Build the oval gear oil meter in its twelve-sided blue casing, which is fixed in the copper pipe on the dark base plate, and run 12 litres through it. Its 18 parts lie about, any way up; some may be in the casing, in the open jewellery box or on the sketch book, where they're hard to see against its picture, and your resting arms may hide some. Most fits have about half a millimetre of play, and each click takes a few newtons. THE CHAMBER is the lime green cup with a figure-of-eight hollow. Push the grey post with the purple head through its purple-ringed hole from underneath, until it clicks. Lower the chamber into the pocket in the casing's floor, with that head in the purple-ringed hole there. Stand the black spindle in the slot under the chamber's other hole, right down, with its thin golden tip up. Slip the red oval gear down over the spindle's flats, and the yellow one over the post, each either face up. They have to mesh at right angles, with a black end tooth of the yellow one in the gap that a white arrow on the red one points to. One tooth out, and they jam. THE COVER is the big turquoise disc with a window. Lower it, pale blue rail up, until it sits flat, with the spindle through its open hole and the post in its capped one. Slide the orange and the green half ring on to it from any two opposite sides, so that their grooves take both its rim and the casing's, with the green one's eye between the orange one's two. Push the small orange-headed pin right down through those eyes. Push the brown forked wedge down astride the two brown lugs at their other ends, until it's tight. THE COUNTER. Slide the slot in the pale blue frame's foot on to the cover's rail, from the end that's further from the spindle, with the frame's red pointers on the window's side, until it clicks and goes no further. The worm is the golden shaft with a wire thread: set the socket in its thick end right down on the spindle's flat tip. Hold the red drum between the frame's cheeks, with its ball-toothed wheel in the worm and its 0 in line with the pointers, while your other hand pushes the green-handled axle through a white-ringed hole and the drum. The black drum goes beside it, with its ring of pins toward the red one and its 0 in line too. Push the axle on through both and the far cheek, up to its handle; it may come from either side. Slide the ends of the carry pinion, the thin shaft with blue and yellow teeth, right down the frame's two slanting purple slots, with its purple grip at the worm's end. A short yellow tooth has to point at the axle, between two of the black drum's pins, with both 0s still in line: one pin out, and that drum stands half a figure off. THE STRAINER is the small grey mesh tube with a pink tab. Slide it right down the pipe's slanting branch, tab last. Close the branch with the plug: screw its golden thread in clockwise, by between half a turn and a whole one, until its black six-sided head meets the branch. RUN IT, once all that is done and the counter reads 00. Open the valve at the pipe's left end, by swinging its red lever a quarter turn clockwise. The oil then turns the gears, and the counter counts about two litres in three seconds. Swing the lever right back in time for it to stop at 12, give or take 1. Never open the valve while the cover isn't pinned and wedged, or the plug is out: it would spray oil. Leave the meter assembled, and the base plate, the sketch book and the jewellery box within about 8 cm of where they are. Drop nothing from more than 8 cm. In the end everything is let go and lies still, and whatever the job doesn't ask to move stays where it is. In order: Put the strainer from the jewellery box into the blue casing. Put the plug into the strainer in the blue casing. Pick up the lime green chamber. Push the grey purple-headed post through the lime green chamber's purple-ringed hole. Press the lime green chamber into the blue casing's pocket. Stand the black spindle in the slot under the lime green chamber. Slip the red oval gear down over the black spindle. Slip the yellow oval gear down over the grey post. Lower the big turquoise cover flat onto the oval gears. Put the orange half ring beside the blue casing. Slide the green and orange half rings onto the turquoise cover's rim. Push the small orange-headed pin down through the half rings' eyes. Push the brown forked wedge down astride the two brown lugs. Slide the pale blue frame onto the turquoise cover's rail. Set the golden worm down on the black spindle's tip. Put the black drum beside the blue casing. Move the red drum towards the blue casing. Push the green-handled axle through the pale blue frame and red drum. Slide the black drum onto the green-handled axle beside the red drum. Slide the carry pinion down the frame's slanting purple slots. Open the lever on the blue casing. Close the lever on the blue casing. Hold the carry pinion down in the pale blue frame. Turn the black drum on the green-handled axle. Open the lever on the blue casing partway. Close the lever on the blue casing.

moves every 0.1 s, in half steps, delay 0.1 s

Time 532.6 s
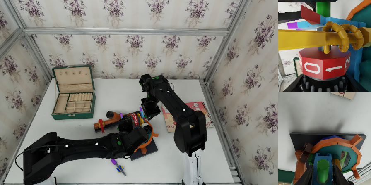C550 R512685363489599497535501406033 L486684356497543590514590458069

R512502506500504497500
R512502506
R522486508
R529470511
R534456511
R540452512
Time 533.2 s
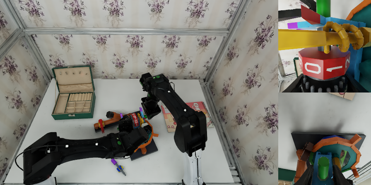C550 R513683364489599498535502406033 L486684356497543590514590458069

R531472501495502494500
R522494496492502493500
R514510492489500493500
R512514496491500495500
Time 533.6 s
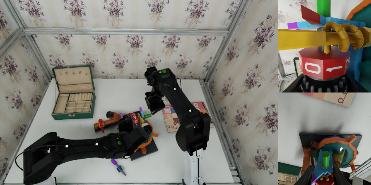C550 R516676366488599500533505406033 L486684356497543590514590458069

R510514500493500495500
R507514502493502495500
R505514503495502497500
R505512503
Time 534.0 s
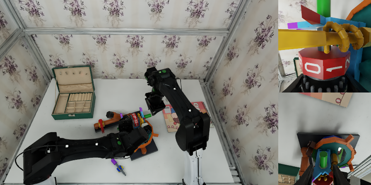C550 R516677365488599498534502406033 L486684356497543590514590458069

R506508501
R504502499
R504502502
R504502502
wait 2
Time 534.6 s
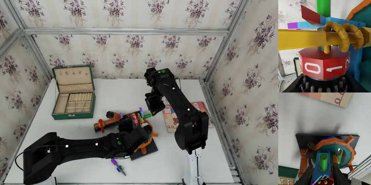C550 R517678365489599497534501406033 L486684356497543590514590458069

hold
hold
hold
R504500502500500500472
R509500505500498500472
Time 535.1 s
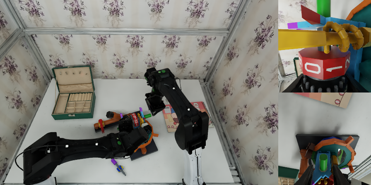C550 R517678365490599497534501406026 L486684356497543590514590458069

R513500507498498501487
R512506506
R509508505
R504510502
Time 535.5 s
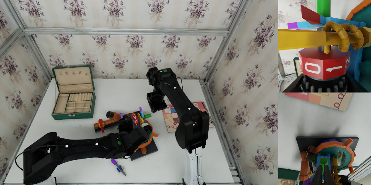C550 R519678366490599496533500405002 L486684356497543590514590458069

R497514500
R492516499
R487514500504496502500
R488508501505496503500
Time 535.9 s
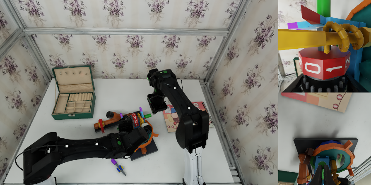C550 R520681366491599494533498406002 L486684356497543590514590458069

R491506505505498503500
R491504505508498504500
R490502503508498504500
R491502502505498503500
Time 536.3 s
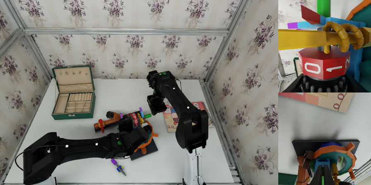C550 R520684366491599494533497406002 L486684356497543590514590458069

R490494503508498504500
R488492501508498504500
R487492500508498504500
R486486498508498504500
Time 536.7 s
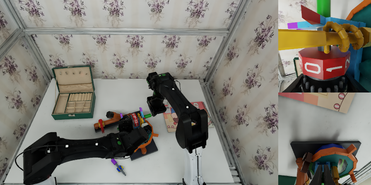C550 R520687366491599493533497406002 L486684356497543590514590458069

R483484498508498504500
R482482496508498504500
R483482495507498505500
R483482495507498505500
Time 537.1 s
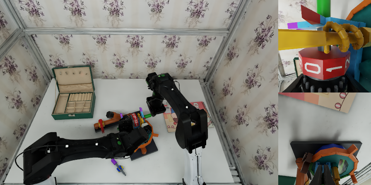C550 R519687366491599494533497406002 L486684356497543590514590458069

R481482495507498505500
R481482495507498505500
R481482495507498505500
R481482495507500505500
R481482495507500505500
